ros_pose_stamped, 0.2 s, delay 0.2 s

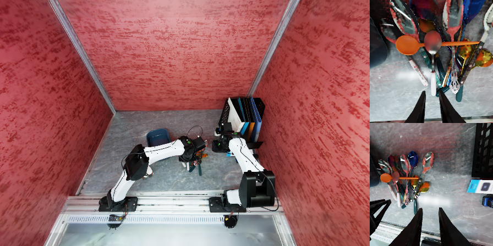R 289 -258 137, 27 19 -95, 8 -98 -17, 29. L 249 -81 73, 18 -1 -98, 4 -100 2, 22. Camera -131 -58 901, 64 -1 -77, 0 -100 1
right_pose: {position: {x: 0.2885, y: -0.2579, z: 0.1372}, orientation: {x: -0.986, y: -0.027, z: -0.138, w: 0.090}}
right_gripper: {position: 0.0287}
left_pose: {position: {x: 0.2492, y: -0.0806, z: 0.0732}, orientation: {x: 0.996, y: 0.021, z: 0.092, w: 0.009}}
left_gripper: {position: 0.0222}

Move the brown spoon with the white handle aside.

right_pose: {position: {x: 0.2885, y: -0.2579, z: 0.1373}, orientation: {x: -0.986, y: -0.027, z: -0.139, w: 0.090}}
right_gripper: {position: 0.0279}
left_pose: {position: {x: 0.2481, y: -0.0819, z: 0.0580}, orientation: {x: 0.996, y: 0.021, z: 0.092, w: 0.004}}
left_gripper: {position: 0.0210}
